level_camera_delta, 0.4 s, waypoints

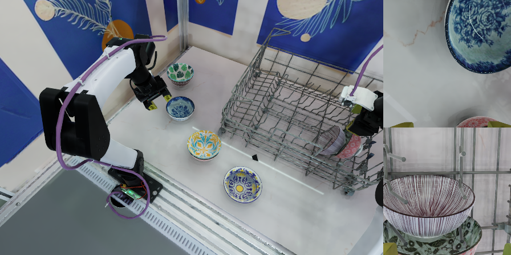R 485 503 380, -11 94 32, 50 -23 84, 56. L -112 547 492, 27 95 13, 85 -30 44, 38. Camera 707, -1 82 58, 100 1 0

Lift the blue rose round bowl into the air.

R500500500500500500499 L476488533499497499499
